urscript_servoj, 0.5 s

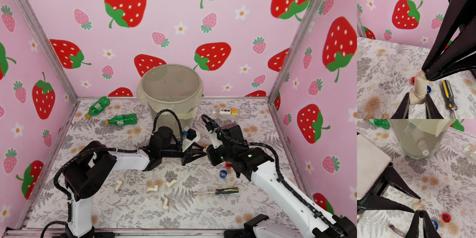R joints 26 62 51 -35 -1 -2, 281 -165 186, 61 32 -72, 47 -88 0, 8. L joints -45 115 62 35 40 5, 294 -138 144, 7 -97 -22, -99 -10 11, 22. Camera -146 -43 875, 64 0 -76, -1 -100 -1
servoj([0.4457, 1.0838, 0.8853, -0.6110, -0.0262, -0.0333]) # right
rq_move(233) # right
servoj([-0.7802, 1.9984, 1.0901, 0.6091, 0.6938, 0.0822]) # left
rq_move(196) # left

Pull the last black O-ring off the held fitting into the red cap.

servoj([0.4413, 1.0227, 0.9111, -0.6926, -0.0290, 0.0465]) # right
rq_move(249) # right
servoj([-0.7811, 2.0002, 1.0926, 0.6145, 0.7022, 0.0812]) # left
rq_move(223) # left
